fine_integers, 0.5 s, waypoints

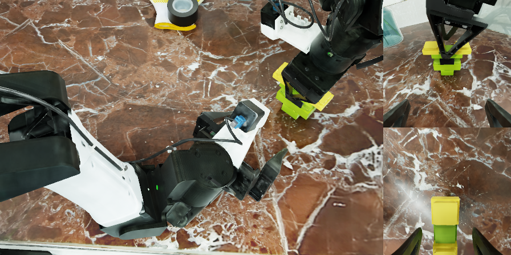R 308 -160 85, 15 17 -97, 78 -63 1, 66. L 214 -83 68, 73 -60 -32, -64 -77 0, 91. Camera -116 -4 711, 47 3 -88, 5 -100 0
30757,-15997,8479,-27407,-13046,-3265,6565,21384,-8346,6770,21365,-7712,15393,9082

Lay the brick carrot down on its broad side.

29931,-20328,13823,-28194,-11471,-3468,6662,21377,-8347,6788,21362,-7696,15399,9110
